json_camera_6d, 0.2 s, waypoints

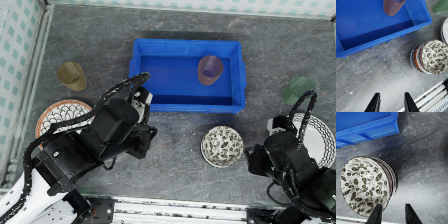R 230 109 680, -19 -16 97, 95 22 22, 30. L -50 43 623, 47 -14 87, 85 34 -40, 27. Camera 846, 1 -29 -96
{"right": {"position": [0.230, 0.109, 0.680], "rotation": [0.249, -0.963, -0.107, 0.949, 0.221, 0.225], "gripper": 0.030}, "left": {"position": [-0.050, 0.043, 0.623], "rotation": [0.244, -0.930, -0.274, 0.851, 0.340, -0.400], "gripper": 0.027}}

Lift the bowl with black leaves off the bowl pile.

{"right": {"position": [0.222, 0.106, 0.707], "rotation": [0.242, -0.964, -0.111, 0.952, 0.213, 0.221], "gripper": 0.030}, "left": {"position": [-0.050, 0.043, 0.623], "rotation": [0.242, -0.932, -0.269, 0.849, 0.338, -0.406], "gripper": 0.028}}
